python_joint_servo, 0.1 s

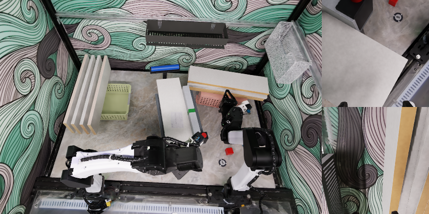R joints 3 102 34 67 6 90, 464 -302 186, 100 -7 -1, -1 0 -100, 29. L joints -85 96 114 -82 -17 -33, 77 -57 320, 33 -40 -85, -75 -66 2, 50. Camera -122 28 1000, 51 0 -86, 4 -100 2
right.servo_j([0.045, 1.789, 0.599, 1.167, 0.111, 1.571])
right.gripper.move(0.029)
left.servo_j([-1.481, 1.672, 1.992, -1.430, -0.301, -0.578])
left.gripper.move(0.050)

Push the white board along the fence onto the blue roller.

right.gripper.move(0.030)
left.servo_j([-1.515, 1.718, 2.017, -1.530, -0.332, -0.552])
